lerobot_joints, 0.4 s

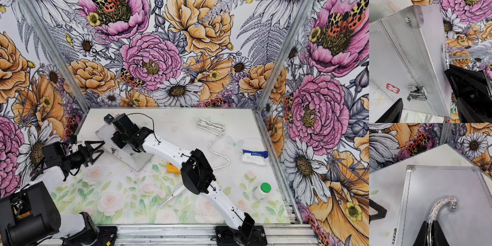R joints 55 141 133 -28 1 -3, 388 244 179, 49 65 -58, 82 -57 5, 11. L joints 28 77 35 1 64 -37, 329 310 160, 71 -64 -29, 5 -36 93, 69. Camera -130 -69 868, 65 -1 -76, 0 -100 1
{"right_j1.pos": 54.5, "right_j2.pos": 140.7, "right_j3.pos": 133.4, "right_j4.pos": -27.9, "right_j5.pos": 1.3, "right_j6.pos": -2.5, "right_grip.pos": 12, "left_j1.pos": 28.3, "left_j2.pos": 77.1, "left_j3.pos": 34.7, "left_j4.pos": 0.6, "left_j5.pos": 64.3, "left_j6.pos": -37.5, "left_grip.pos": 74}

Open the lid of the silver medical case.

{"right_j1.pos": 51.8, "right_j2.pos": 139.4, "right_j3.pos": 135.9, "right_j4.pos": -29.7, "right_j5.pos": -7.3, "right_j6.pos": 3.9, "right_grip.pos": 0, "left_j1.pos": 27.7, "left_j2.pos": 77.4, "left_j3.pos": 25.5, "left_j4.pos": 33.7, "left_j5.pos": 63.5, "left_j6.pos": -70.3, "left_grip.pos": 74}
